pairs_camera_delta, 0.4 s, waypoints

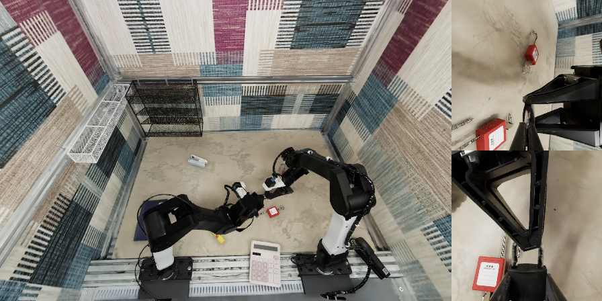R 198 198 859, -61 70 38, -43 -69 58, 31. L 156 206 837, 63 -24 74, 45 -66 -60, 4. Camera 884, -2 -63 -77

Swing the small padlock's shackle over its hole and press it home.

R: position x=-8 y=-1 z=-10 rotation rx=-1.3 ry=-2.2 rz=+1.3 grip=-13 | L: position x=+11 y=+2 z=+3 rotation rx=-5.6 ry=+1.2 rz=-2.9 grip=-4
